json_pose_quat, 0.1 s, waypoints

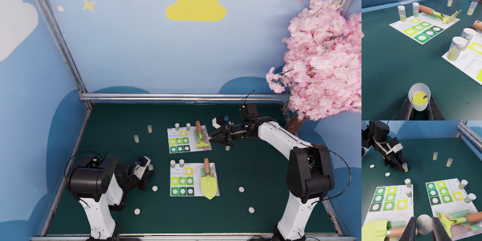R 388 -78 171, 7 88 -46, 100 -8 0, 22. L 312 195 15, 70 -58 -42, -63 -78 1, 19. Camera -129 64 895, 65 -1 -76, 0 -100 1
{"right": {"position": [0.388, -0.078, 0.171], "rotation": [0.350, -0.627, -0.582, -0.381], "gripper": 0.022}, "left": {"position": [0.312, 0.195, 0.015], "rotation": [0.183, 0.795, -0.281, 0.505], "gripper": 0.019}}

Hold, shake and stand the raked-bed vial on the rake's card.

{"right": {"position": [0.387, -0.078, 0.172], "rotation": [0.349, -0.627, -0.583, -0.381], "gripper": 0.008}, "left": {"position": [0.311, 0.195, 0.014], "rotation": [0.185, 0.793, -0.283, 0.506], "gripper": 0.008}}
